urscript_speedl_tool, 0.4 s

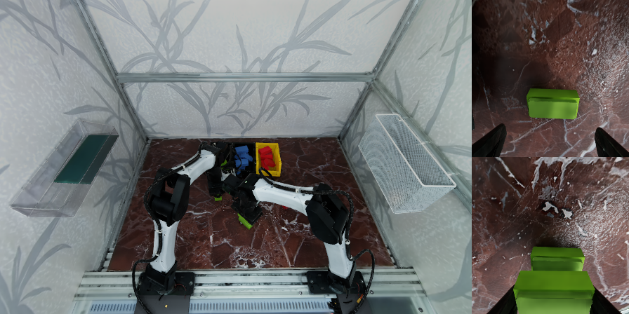R 40 822 357, -3 100 0, 73 2 -68, 63. L -89 818 494, 0 100 1, 19 1 -98, 87. Camera 884, 0 77 64, 100 0 0

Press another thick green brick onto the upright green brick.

speedl(in_tool([-0.001, 0.001, 0.001, 0.00, 0.00, 0.00]), a=5) # right
rq_move(194) # right
speedl(in_tool([0.000, 0.000, 0.001, 0.00, 0.00, 0.00]), a=5) # left
rq_move(8) # left
